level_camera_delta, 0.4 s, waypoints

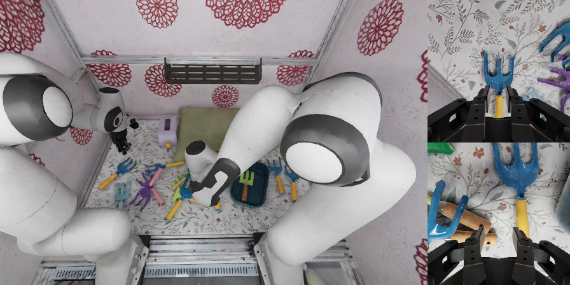R -21 804 352, 10 99 -5, 99 -11 -10, 40. L -447 740 546, -17 97 -15, 82 5 -56, 23. Camera 868, 1 78 63, 100 -1 0

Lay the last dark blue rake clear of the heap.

R362484434514551529501 L500500500500500500499
